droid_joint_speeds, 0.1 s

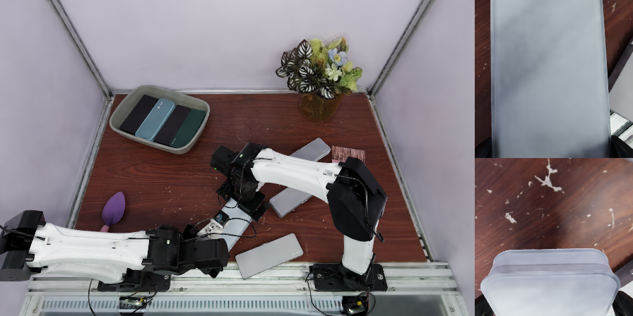R joints 56 109 83 -64 -8 93, 184 1 84, -11 8 -99, -61 -79 1, 94. L joints -87 63 36 -43 -21 -45, 72 86 85, 37 -28 -89, -62 -79 -1, 90. Camera -111 10 846, 53 0 -85, 0 -100 0

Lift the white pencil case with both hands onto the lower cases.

[0.04, -0.87, -0.69, 0.41, 0.04, 0.04, 0.00, 0.00, 0.00, 0.00, -0.01, 0.00, -0.01, 0.21]
